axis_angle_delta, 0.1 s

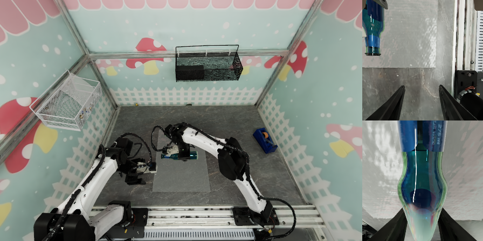R 292 23 43, -1 -9 -100, 100 3 -2, 50. L 163 226 96, -1 -42 -91, -100 -1 2, 64. Camera -58 45 796, 63 0 -77, -1 -100 0

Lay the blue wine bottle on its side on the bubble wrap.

right position: -0.2 -0.1 -1.3; rotation: 0.62 -0.58 -0.53 1.0; gripper: 3.3
left rotation: -1.00 -0.09 -0.03 0.1; gripper: 6.3
